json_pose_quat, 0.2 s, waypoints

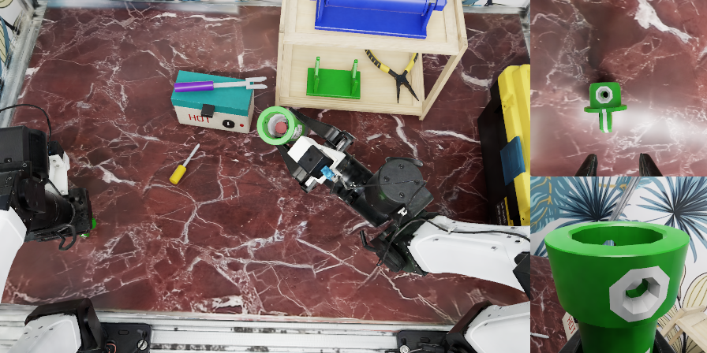R 293 -9 230, 63 76 12, 62 -60 50, 40. L 186 332 90, 21 1 -98, 21 -98 4, 32. Camera -49 19 822, 41 0 -91, 2 -100 1
{"right": {"position": [0.293, -0.009, 0.230], "rotation": [0.130, -0.505, -0.429, -0.738], "gripper": 0.040}, "left": {"position": [0.186, 0.332, 0.090], "rotation": [0.007, 0.988, 0.109, 0.106], "gripper": 0.032}}

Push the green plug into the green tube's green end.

{"right": {"gripper": 0.000}, "left": {"position": [0.182, 0.339, 0.088], "rotation": [-0.012, 0.987, 0.120, 0.107], "gripper": 0.033}}
